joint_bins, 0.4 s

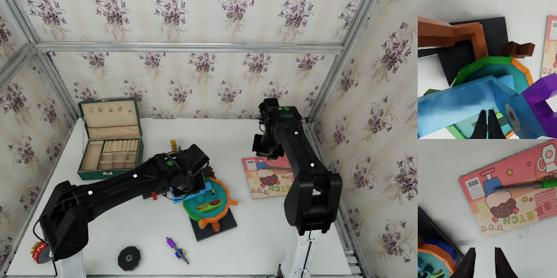R joints 5 113 109 -78 3 19, 402 -273 164, 16 -3 -99, -24 -97 -1, 22. L joints -49 109 90 -48 -3 -59, 302 -30 119, 31 -25 -92, 13 -94 31, 1. Camera -113 -62 867, 65 -1 -76, 0 -100 2

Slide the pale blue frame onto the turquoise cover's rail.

128 128 128 128 128 128 64 128 128 128 128 128 128 5
